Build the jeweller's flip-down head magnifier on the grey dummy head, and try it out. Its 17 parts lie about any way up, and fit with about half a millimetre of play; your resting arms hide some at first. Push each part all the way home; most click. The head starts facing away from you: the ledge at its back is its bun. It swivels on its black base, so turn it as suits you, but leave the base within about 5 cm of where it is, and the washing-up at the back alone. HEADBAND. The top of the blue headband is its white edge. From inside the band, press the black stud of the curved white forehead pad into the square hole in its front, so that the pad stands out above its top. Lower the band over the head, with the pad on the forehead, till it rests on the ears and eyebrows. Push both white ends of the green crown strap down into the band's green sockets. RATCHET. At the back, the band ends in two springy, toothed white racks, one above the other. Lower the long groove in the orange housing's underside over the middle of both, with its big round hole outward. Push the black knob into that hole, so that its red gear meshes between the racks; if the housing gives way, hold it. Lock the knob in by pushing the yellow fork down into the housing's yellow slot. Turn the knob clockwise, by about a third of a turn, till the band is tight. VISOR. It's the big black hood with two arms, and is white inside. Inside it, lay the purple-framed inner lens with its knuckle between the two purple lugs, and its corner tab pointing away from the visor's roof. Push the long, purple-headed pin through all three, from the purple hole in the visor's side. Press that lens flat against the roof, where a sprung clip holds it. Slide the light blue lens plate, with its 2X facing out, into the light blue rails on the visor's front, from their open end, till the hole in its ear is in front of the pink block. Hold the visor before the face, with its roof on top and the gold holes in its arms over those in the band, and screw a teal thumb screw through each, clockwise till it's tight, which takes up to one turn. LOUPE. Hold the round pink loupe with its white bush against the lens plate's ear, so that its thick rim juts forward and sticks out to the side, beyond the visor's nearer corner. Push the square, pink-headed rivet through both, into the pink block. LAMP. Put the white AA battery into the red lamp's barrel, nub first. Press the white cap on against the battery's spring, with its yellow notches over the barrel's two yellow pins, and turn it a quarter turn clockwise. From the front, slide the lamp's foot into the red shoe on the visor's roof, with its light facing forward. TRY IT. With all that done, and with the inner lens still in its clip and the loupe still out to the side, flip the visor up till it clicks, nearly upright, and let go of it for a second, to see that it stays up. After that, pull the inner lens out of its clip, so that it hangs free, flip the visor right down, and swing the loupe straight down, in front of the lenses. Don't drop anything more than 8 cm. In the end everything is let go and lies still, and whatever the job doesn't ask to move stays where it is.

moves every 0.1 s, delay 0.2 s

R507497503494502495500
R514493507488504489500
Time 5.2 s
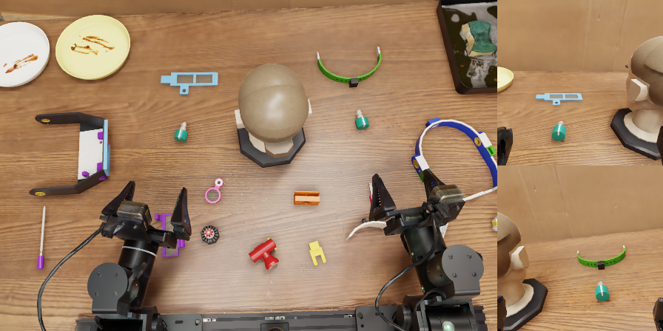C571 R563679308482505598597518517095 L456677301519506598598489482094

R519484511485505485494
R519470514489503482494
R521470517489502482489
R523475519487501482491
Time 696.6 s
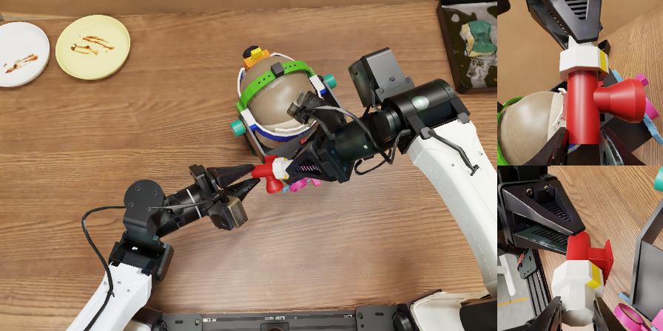C571 R512664305425566489538555574021 L498671305588508547532563429022

R495497500457523504490 L503491497503503499490
R495497500464519504490 L503491497503503499490
R495497499469516504490 L504491497503503499490
R495498499471515504490 L504491496503503499490
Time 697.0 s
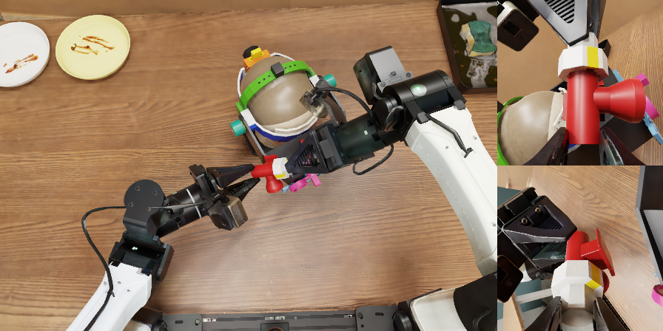C571 R512664305420557482551580531021 L498671305588508548533563429022

R495498499472514505490 L504491497503503499490
R496498499472514505490 L504491496503503499490
R496498498473513505490 L504491496503504499490
R500500500500500500490 L504491496503504499490
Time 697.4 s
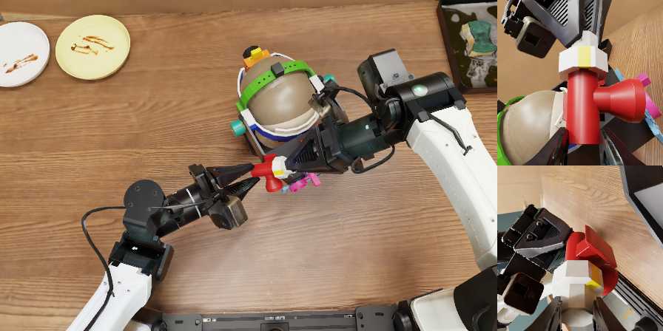C571 R512664305416551482552585501021 L498671305587508548533563430022

R500500500500500500490 L504489495505504499490
R501499500 L504488495506504499490
L504488495506504499490
L504488495506504499490
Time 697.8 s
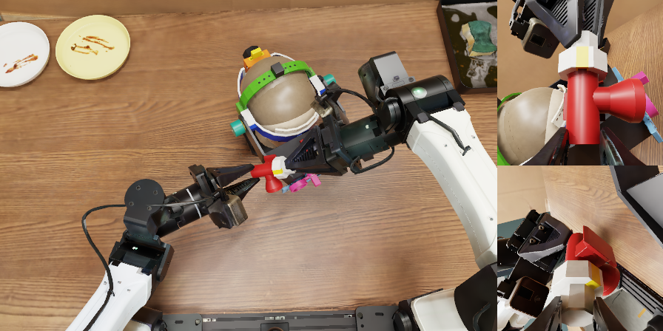C571 R512664305415550482552585494021 L498671305587509548533561428022

L504488495506504499490
L504488495506504499490
L504489495505504499490
L504488495505504499490
L504488495505504499490
L503490497505502500490
L501492499504501500490
L500494501503499500490
L500495502503499500490
R501499500500500500522 L500494502503499500490
R500499500500500500522 L500495502503499500490
R500499501500500500517 L499495502503499500490
L497497504
L497497504
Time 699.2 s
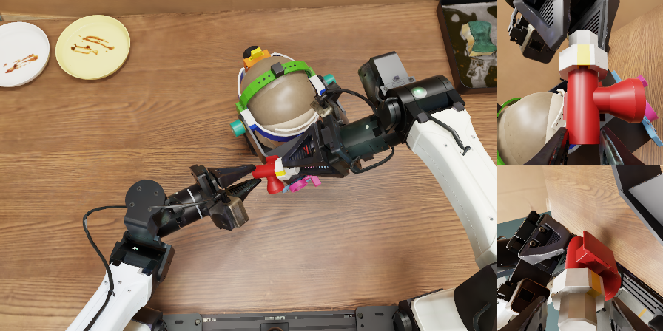C571 R512664305415549482551586495041 L498671305588508547532562429022

R501500502 L497498505501497500490
R501500502 L497497504501497500490
R501500502 L497498504
R501500502 L497498504
R501499502 L497499504
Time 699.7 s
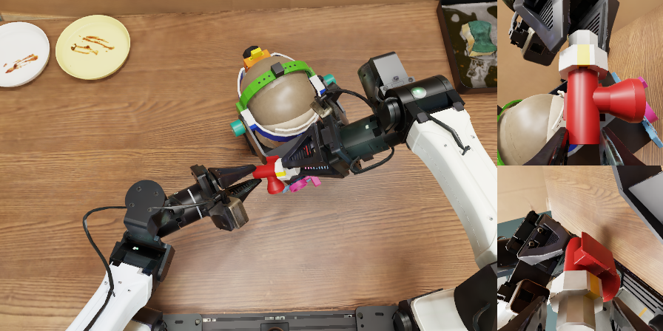C571 R512664305415549481551586494042 L498670304588508547532563429022

R501499502 L498499503
L498499502
L499499502
hold
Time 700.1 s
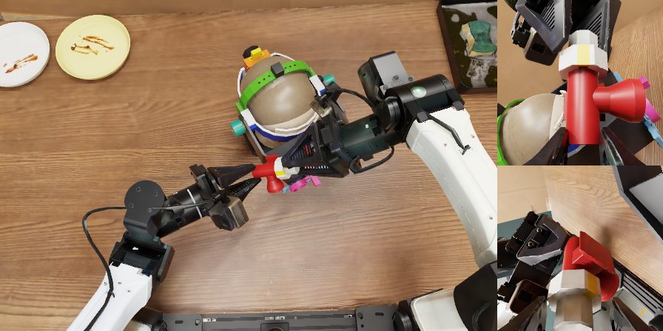C571 R512664305415549481551586494042 L498670305588507548533563430022

hold
R513494504502500500500
R526488507
R532486512506500501500
R528492516516497504500
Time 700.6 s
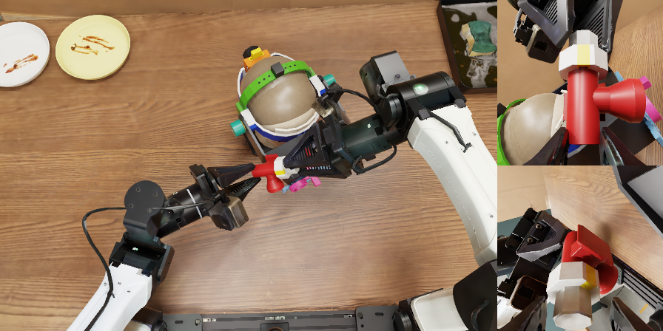C571 R514663305416550480552585491042 L498670305587507548533563430022

R523498515524495506500
R521502514527494506500
R520503513528494506500
R520505511527494506500
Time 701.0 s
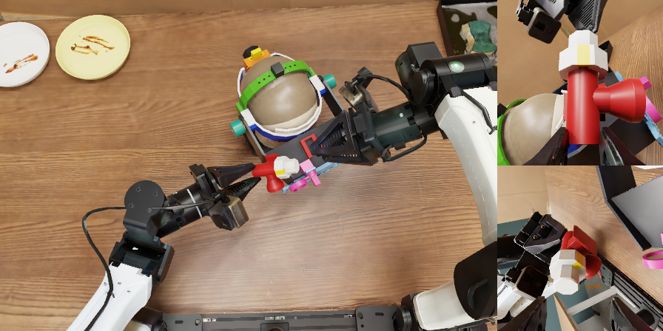C571 R523660309414550485550586499042 L498670305587507548533563430022

R520507510527494506500
R521508508527495505500 L510494509492498501490
R521508508527495504500 L519487518485495502490
R513505503519496503500 L516484517489495501490
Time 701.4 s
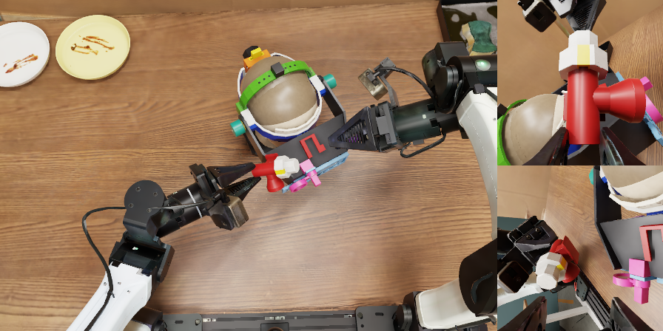C571 R530660314413548495546585525042 L498670305587507548533564430022

R513504502519496503500 L517483516489493501490
R516505503521496503500 L520490514483491503490
R521506504524497502500 L526491512480490504490
R521506505526497501500 L526489512481488505490
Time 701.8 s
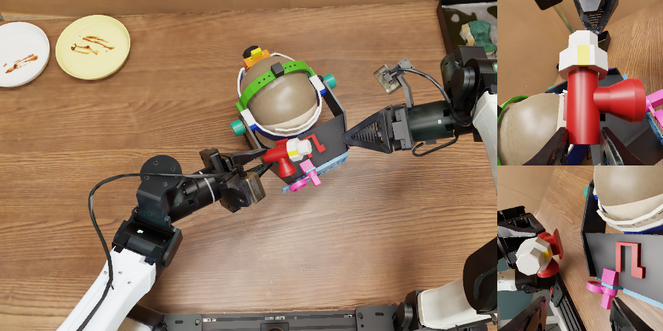C571 R536662318411546502542578546042 L503666310585518550534554423022

R521506503527496501500 L525494509482486507490
R521505502527496500500 L524498506483485509490
R521505501528496499500 L522503501485484511490
R521505501528496498500 L520506498487484512490
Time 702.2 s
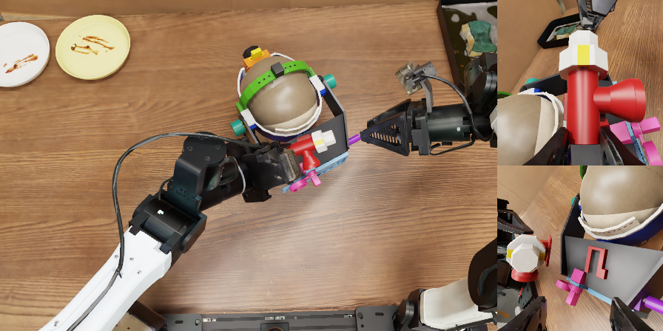C571 R545664322411544513541562567042 L514665312577540549535537414022

R521504500528497498500 L517511495489483514490
R521504499528497497500 L515514492491483515490
R517503498525497497500 L510520496495485511490
R512501497521498497500 L505521500499488506490
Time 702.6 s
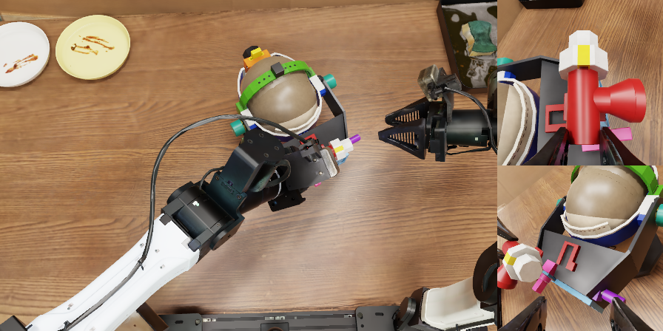C571 R553666324412542523540540582042 L522668308563561548539529412022

R508500496517498498500 L500522503500490504490
R506500495512499499500 L499523500500493503490
R504499494510499500500 L498527497498495504490
R502499494507500500500 L497527495497497504490
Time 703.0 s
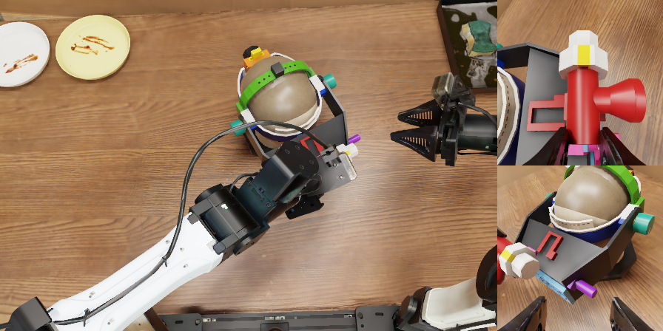C571 R558667325413540528540523589042 L525672307554566552544530415022

R503499495508500500500 L497521495497498503490
R504499495508500500500 L498516495498499502490
R506499495510500499500 L498514495
R506500495510500499500 L498514495
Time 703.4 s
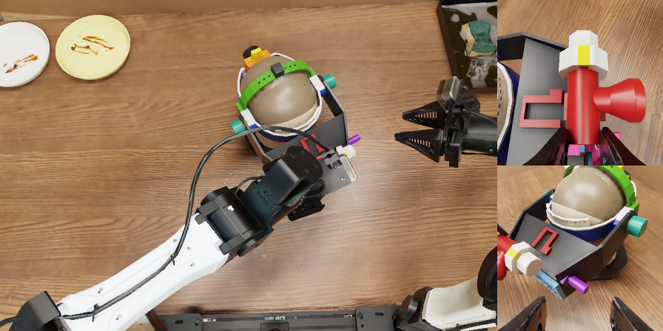C571 R560667325413539531539513591042 L525675308551567554546531417022

R506501494510501499500 L499514495
R504500494508501499500 L499514495
R501499494505501500500 L499512496
R498497494504500501500 L499508497
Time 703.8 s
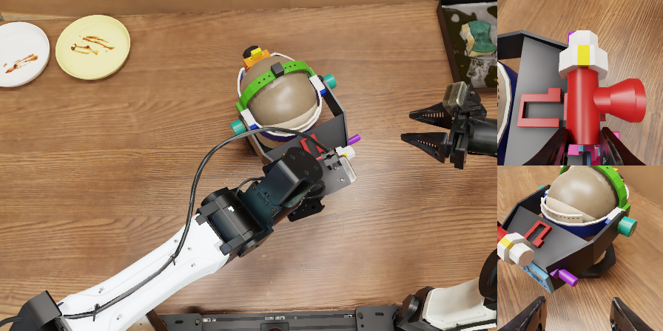C571 R563668325414539534539504592042 L524676307550568553546531417022

R498497494 L499503499
R498497494
R498498495
R498498495
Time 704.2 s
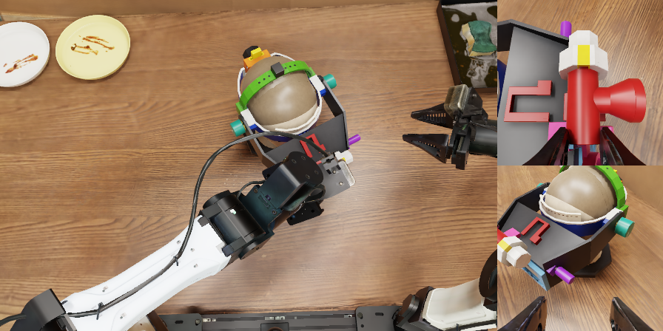C571 R564668325415538535538500592042 L524679306550569553546531417022

R498498497
R499499499
hold
hold
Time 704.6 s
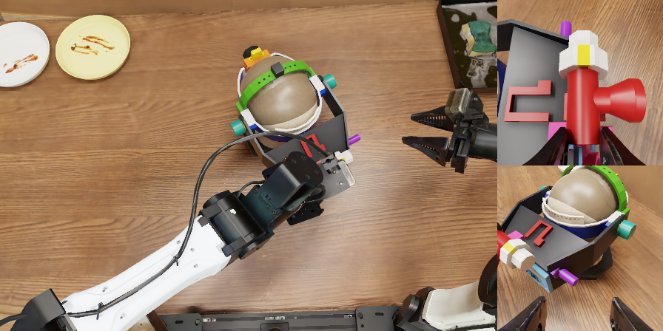C571 R563667324414537536539499592042 L524679306550569553546531417022

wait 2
L499502502500500499490
L499504505501500499490
L499504506
L499502505
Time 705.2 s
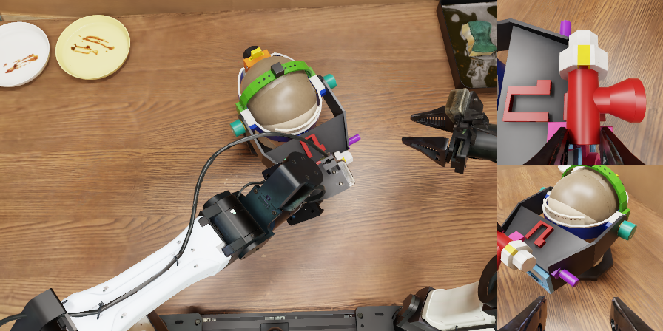C571 R563667324414536536539500592042 L524679306550569553546531417022

L500502503
L499502503
L499501503
L499501503
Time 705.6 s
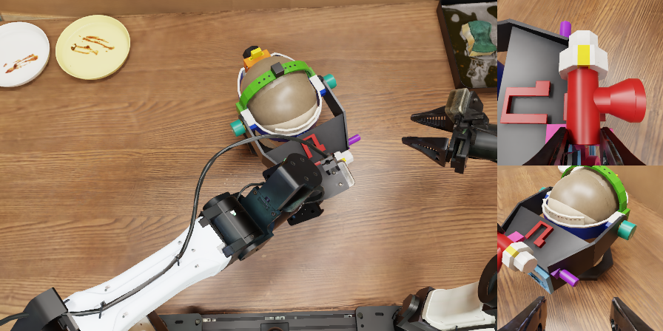C571 R563667324414536536539500592042 L525680307550568553546531417022

L499501503
L499501503
L499501503
L499501502
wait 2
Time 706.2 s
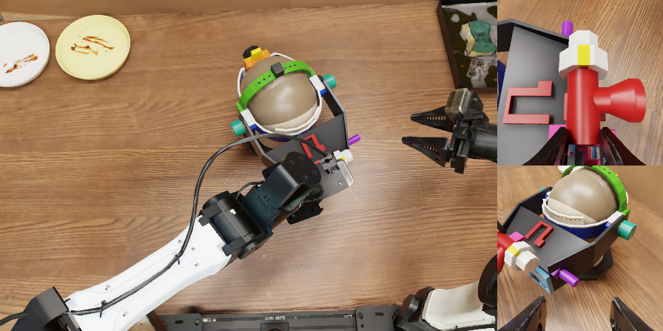C571 R563667324414536536539500592042 L524680307550568553546531417022

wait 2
L499500503500500499490
L498500505
L497500506
L497499504
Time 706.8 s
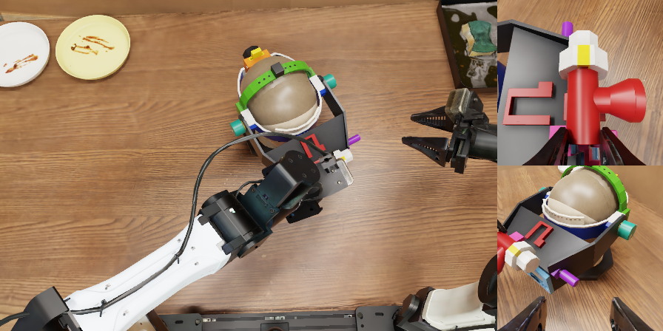C571 R563667324414536536539500592042 L524680308551568553546531417022

L498499503
L498499503
L498499503
L498499503
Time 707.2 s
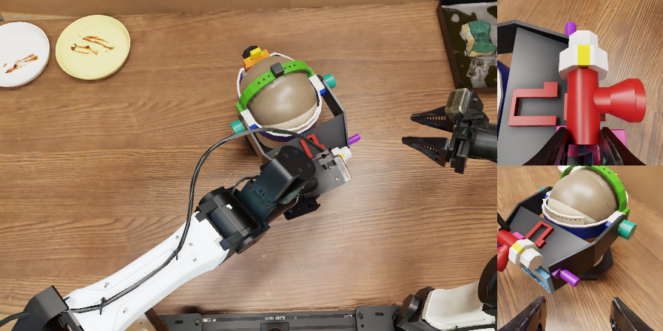C571 R563667324414536536539500592042 L524680309552567552545530416022

L498499503
L498499503
L498499503
L498499502
L498499502
L498499502
L498499502
L498499502
L499499502
L499500502
hold
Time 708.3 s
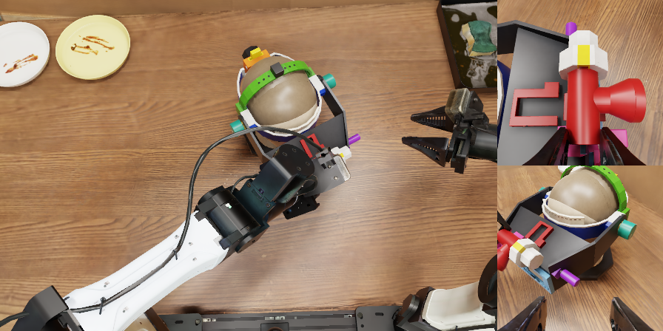C571 R563667324414536536539500592042 L524680309552567552545530416022

hold
hold
hold
hold
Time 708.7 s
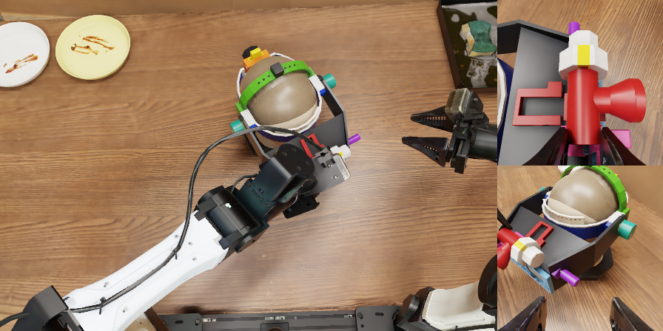C571 R563667324414536536539500592042 L523680309552567553546530416022

hold
L500500500500501501490
L499499500
hold
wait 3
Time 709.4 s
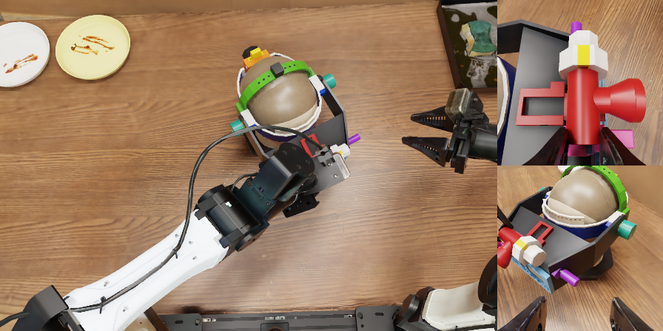C571 R563667324414536536539500592042 L523679310551567553546531417022

L500500500500500501490
L499500501
L499500502
L499499502
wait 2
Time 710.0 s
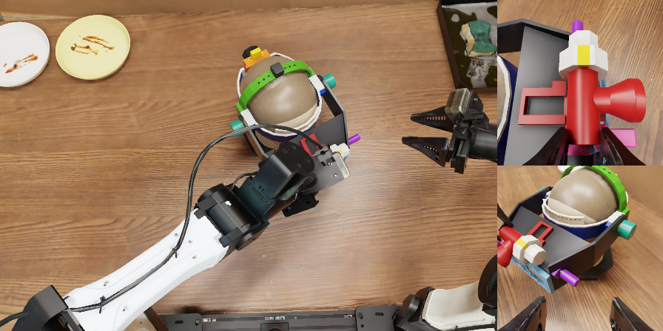C571 R563667324414536536539500592042 L523679310551568553546531417022

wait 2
L498499504501498500490
L495497508502497500490
L493496510503496500490
L492495512504495501490
L492496511504495501490
L491495513504494501490
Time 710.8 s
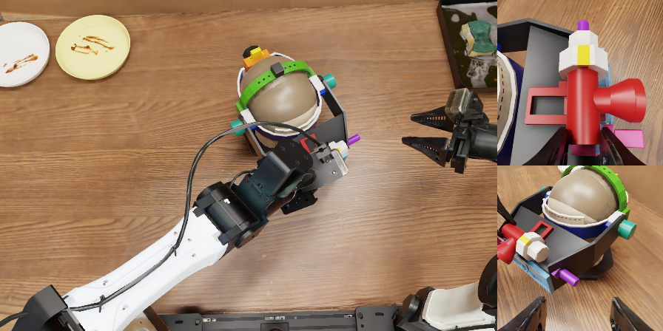C571 R563667324414536536539500592042 L522679311550568554546531417022

L489494515505494501490
L490494514505494502490
L490494513504494502490
L490494513504494502490
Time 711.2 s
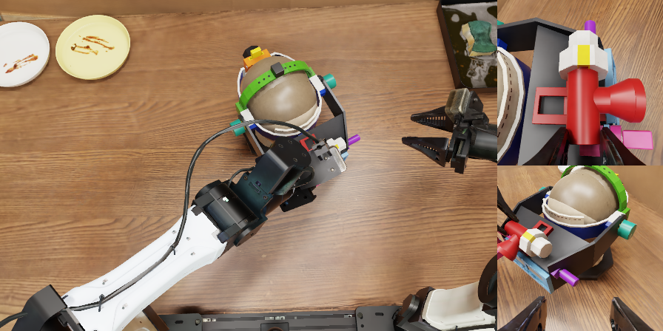C571 R563667324414536536539500592042 L521678313550567555547532418022

L491495511504495502490
L492495510504495501490
L492496510504495501490
L492496510504495501490
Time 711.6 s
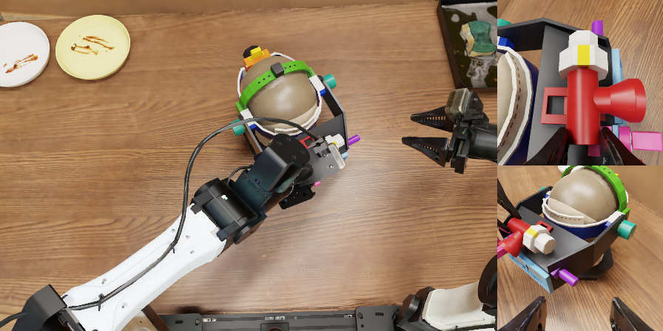C571 R563667324414536536539500592042 L521678314549567556548533419022

L492496510504495501490
L492496509503495501490
L492496509503495501490
L493496509503495501490
L493496508503495501490
L490495512504496501490
L488494516504496501490
L486492518504495502490
L485491520504495502490
L486492518505494502490
L486492518505494502490
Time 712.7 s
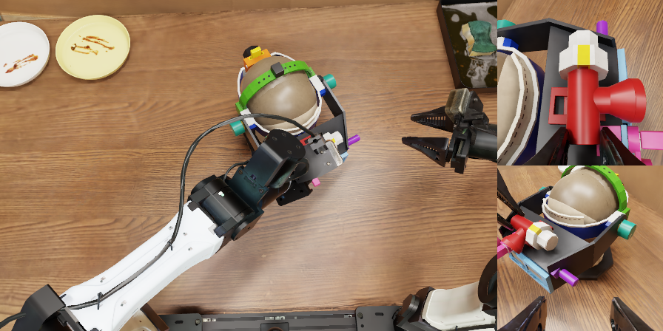C571 R563667324414536536539500592042 L520677315550567555547533418022

L485491519505493502490
L486492518505493502490
L485491519506492503490
L483490521507490503490
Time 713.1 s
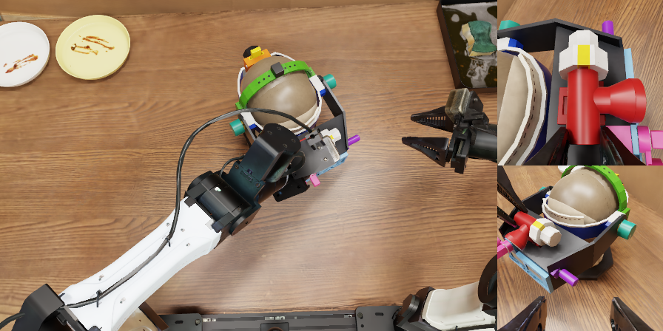C571 R563667324414536536539500592042 L519677316551567555546533418022

L481489523507489503490
L480489524507488504490
L481489524508488504490
L481489524508488503490
L480489524508488503490
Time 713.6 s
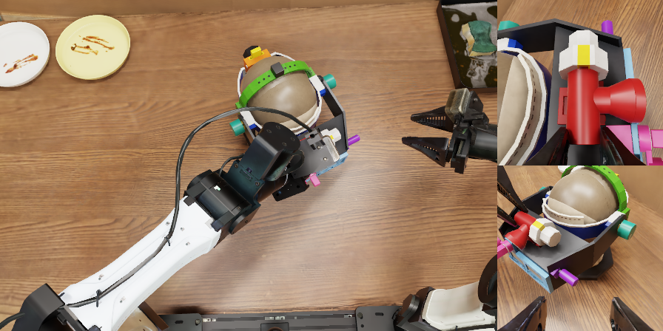C571 R563667324414536536539500592042 L519677316551567554546533417022

L480489523508488503490
L480489523508488503490
L480489523508488503490
L480489523508488503490
L480489523508488503490
L484492519506491502490
L488494515505492502490
L490495512504494502490
L490496512504494502490
L492497510503495501490
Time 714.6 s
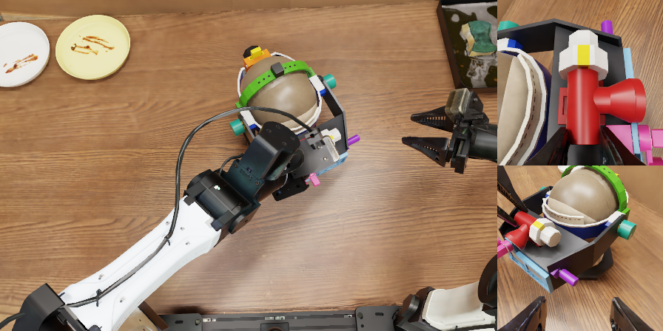C571 R563667324414536536539500592042 L519677316551567554545533417022

L494498507502496501490
L496499505502497501490
L497500503501498500490
L499501501500499500490
L499502500
L499502501500499500514
L499502501500499500510
L499502500500499500507
L504501496
L503501497
L503501497
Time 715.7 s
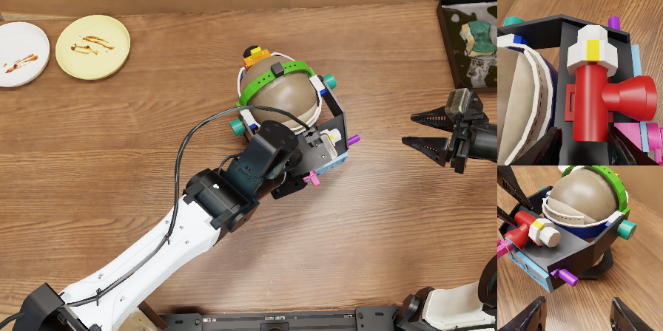C571 R563667324414536536539500592042 L518677317549567555547533418032

L503501497
L503501497
L503501497
L503501497
L503501497
L503501497
L503501497
L503501497
L492486485500502500500
L480471473
L477459471504510502500
L486450473508519501500
L494462483510526500510
L499474487510531498510
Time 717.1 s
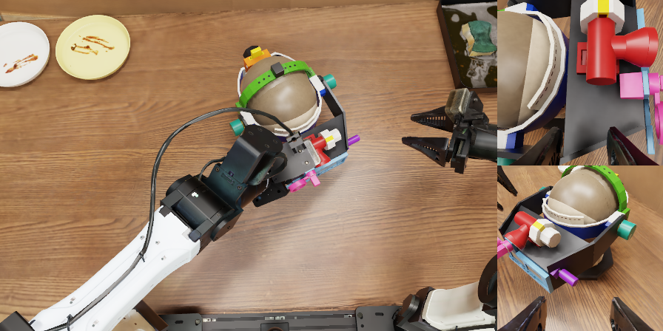C571 R563667324414536536539500592042 L507673313541572556546537419031

L503484489511534496511
L508489488512536494506
L510496486514536494508
L511502485514535494505
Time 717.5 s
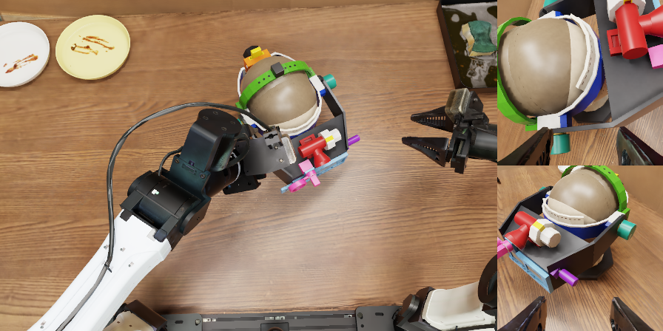C571 R563667324414536536539500592042 L499666317547566558531549419044

L511503485516534494507
L511502484517533493505
L510502482518532493507
L510502481518531494505
